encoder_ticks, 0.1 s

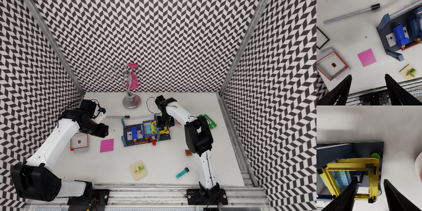R joints 28 124 104 -65 -2 20, 385 -95 58, 4 6 -100, 14 -99 -6, 61. L joints -7 80 73 -68 2 8, 286 265 166, 24 -7 -97, -25 -97 0, 72. Camera -107 -60 880, 63 0 -77, 0 -100 -1
2363,3460,3231,1306,2022,2273,61,1971,2960,2884,1272,2070,2135,72

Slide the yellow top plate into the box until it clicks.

2369,3454,3240,1322,2003,2271,62,1971,2960,2884,1272,2070,2135,71
